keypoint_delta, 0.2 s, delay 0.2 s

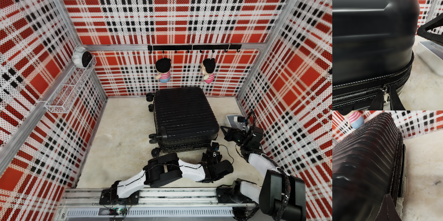R 331 716 454, -49 32 81, 82 48 31, 0. L 249 772 368, 11 19 98, 99 0 -11, 8. Camera 878, -1 77 64, 100 1 0

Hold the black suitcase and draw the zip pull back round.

R491506496501501500502502500 L500500500492500501508500499
